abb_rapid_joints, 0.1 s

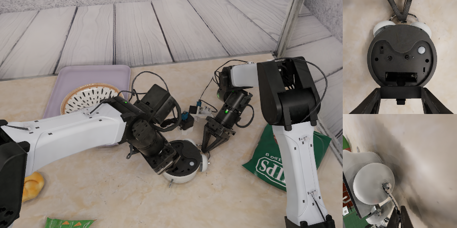R joints 4 138 98 -81 -39 -41, 327 -174 20, -44 61 -66, 34 -56 -75, 5. L joints -50 111 82 -41 7 13, 272 -46 90, 15 -34 -93, -90 -43 2, 55. Camera -123 0 718, 65 -10 -75, -16 -99 0
T_ROB_R: MoveAbsJ [4.1,137.9,97.6,-81.2,-39.5,-40.7], vmax, fine, tool0;
T_ROB_R: g_MoveTo 4.9;
T_ROB_L: MoveAbsJ [-50.1,110.7,82.4,-41.1,6.6,12.9], vmax, fine, tool0;
T_ROB_L: g_MoveTo 55.4;

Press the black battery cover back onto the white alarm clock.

T_ROB_R: g_MoveTo 0.8;
T_ROB_L: MoveAbsJ [-50.2,110.6,82.9,-40.2,7.6,13.5], vmax, fine, tool0;
T_ROB_L: g_MoveTo 51.5;
